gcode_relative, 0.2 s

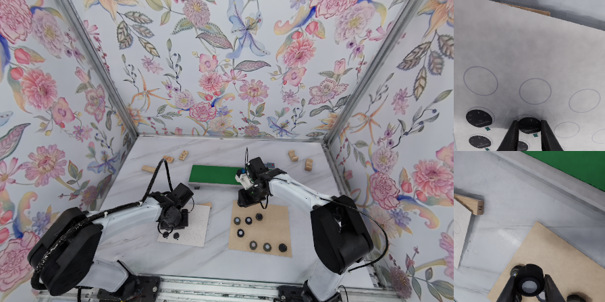R 310 -75 73, 6 41 -91, 47 -81 -34, 28. L 221 182 22, 10 -1 -99, 18 -98 2, 24. Camera -44 -36 809, 65 4 -76, 6 -100 -1

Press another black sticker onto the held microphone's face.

T1 G91 G1 X-6.2 Y6.0 Z19.8 A7.7 B1.8 C-1.8 S21.7
T2 G91 G1 X-0.5 Y-0.2 Z-0.2 A0.3 B0.2 C-0.1 S20.1
